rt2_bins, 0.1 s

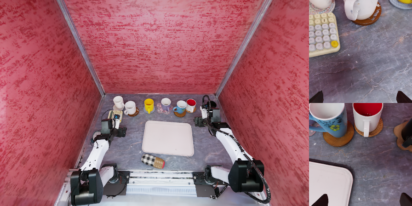R 343 -287 162, 67 8 -74, 11 -99 0, 87. L 295 301 111, 68 -13 -72, -18 -98 0, 92. Camera -149 37 928, 64 1 -76, 1 -100 0

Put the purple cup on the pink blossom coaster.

0 121 119 124 128 128 124 6 128 128 128 128 128 128 9
